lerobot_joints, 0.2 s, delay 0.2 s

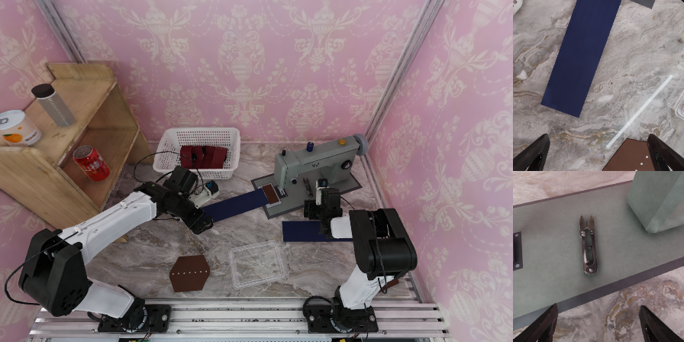R joints 3 97 31 25 2 1, 386 -291 39, 76 1 -65, 1 -100 1, 80. L joints -28 85 61 -44 9 19, 281 131 131, 26 -31 -91, -75 -66 1, 95. Camera -128 -55 867, 63 0 -77, 0 -100 0
{"right_j1.pos": 3.2, "right_j2.pos": 96.7, "right_j3.pos": 30.6, "right_j4.pos": 25.3, "right_j5.pos": 1.6, "right_j6.pos": 1.2, "right_grip.pos": 84, "left_j1.pos": -27.7, "left_j2.pos": 85.2, "left_j3.pos": 60.8, "left_j4.pos": -44.2, "left_j5.pos": 8.8, "left_j6.pos": 19.4, "left_grip.pos": 100}

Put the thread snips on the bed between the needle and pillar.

{"right_j1.pos": 4.3, "right_j2.pos": 75.7, "right_j3.pos": 36.1, "right_j4.pos": -13.3, "right_j5.pos": 5.2, "right_j6.pos": 6.4, "right_grip.pos": 85, "left_j1.pos": -27.7, "left_j2.pos": 85.2, "left_j3.pos": 60.8, "left_j4.pos": -44.2, "left_j5.pos": 8.8, "left_j6.pos": 19.4, "left_grip.pos": 100}
